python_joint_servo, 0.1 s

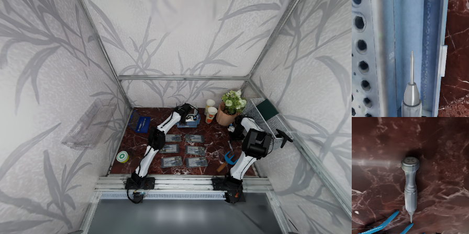R joints -20 112 85 -73 5 -22, 297 -423 76, -20 -3 -98, 7 -100 2, 37. L joints -36 141 136 -61 -6 56, 479 -12 111, 39 -15 -91, -92 -3 -39, 14. Camera -111 53 895, 63 1 -77, 1 -100 0
right.servo_j([-0.341, 1.958, 1.475, -1.277, 0.094, -0.391])
right.gripper.move(0.037)
left.servo_j([-0.620, 2.466, 2.381, -1.062, -0.110, 0.981])
left.gripper.move(0.014)

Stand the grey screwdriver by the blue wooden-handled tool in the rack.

right.servo_j([-0.342, 1.964, 1.480, -1.295, 0.093, -0.405])
right.gripper.move(0.036)
left.servo_j([-0.619, 2.457, 2.389, -1.068, -0.105, 0.976])
left.gripper.move(0.008)
